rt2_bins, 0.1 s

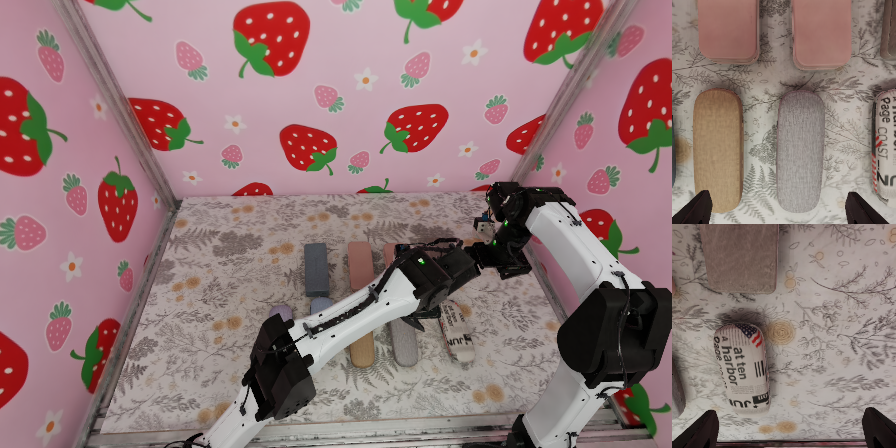R 346 -311 152, -1 0 -100, 0 -100 0, 85. L 275 -94 155, 35 -3 -94, -1 -100 3, 80. Camera -43 74 805, 65 -4 -76, -4 -100 2

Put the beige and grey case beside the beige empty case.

0 128 128 128 128 128 128 28 128 130 128 128 128 128 41
